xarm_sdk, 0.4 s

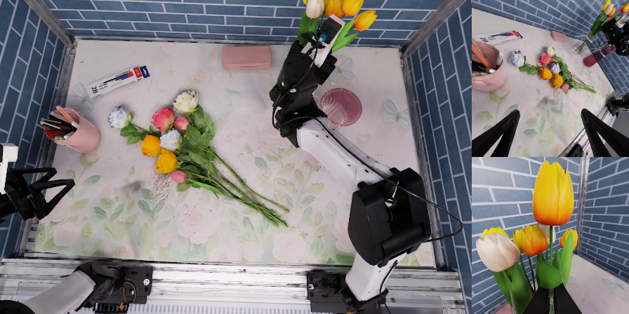R 561 -210 265, 81 -59 3, -58 -81 -6, 4. L 236 380 196, 59 -59 -54, -35 -80 49, 92. Camera 146 -9 747, 26 0 -96, 3 -100 1
right.set_servo_cartesian([561.2, -209.6, 265.1, -68.0, -86.1, -147.9])
right.set_gripper_position(35)
left.set_servo_cartesian([236.0, 379.8, 195.6, 137.9, -42.8, 7.9])
left.set_gripper_position(850)

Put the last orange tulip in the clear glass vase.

right.set_servo_cartesian([558.9, -199.2, 239.6, -75.6, -86.1, -139.2])
right.set_gripper_position(0)
left.set_servo_cartesian([236.2, 380.0, 195.8, 137.9, -42.8, 7.9])
